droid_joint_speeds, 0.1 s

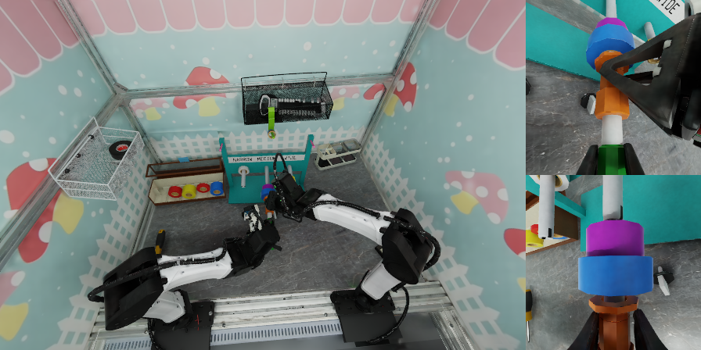R joints 42 94 68 -23 1 51, 335 -14 158, 51 41 -75, -4 -87 -50, 30. L joints -66 85 41 10 -37 -59, 256 -4 150, 82 -34 -46, -5 -84 54, 21. Camera -96 34 852, 64 -3 -77, -7 -100 -1

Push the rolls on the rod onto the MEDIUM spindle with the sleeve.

[-0.07, 0.09, 0.11, -0.02, -0.05, -0.05, 0.69, 0.05, 0.03, 0.03, 0.02, 0.04, 0.04, 1.00]
